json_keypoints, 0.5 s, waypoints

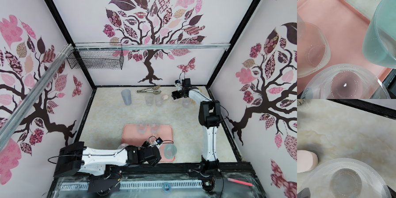R 579 -218 74, 56 22 -80, 35 -94 -1, 85. L 102 2 87, 39 -47 -79, -77 -64 0, 83. Camera -115 40 887, 62 -1 -78, -2 -100 -1
{"right": {"points": [511.3, -244.2, 169.7, 560.3, -168.9, 74.3, 597.4, -267.4, 73.7]}, "left": {"points": [54.9, 58.7, 181.7, 62.9, -30.6, 86.8, 141.6, 35.6, 86.8]}}

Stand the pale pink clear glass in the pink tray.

{"right": {"points": [511.4, -241.3, 169.9, 561.6, -170.8, 73.9, 595.9, -260.8, 74.0]}, "left": {"points": [55.1, 56.9, 175.9, 63.5, -31.0, 80.8, 139.1, 32.4, 80.0]}}
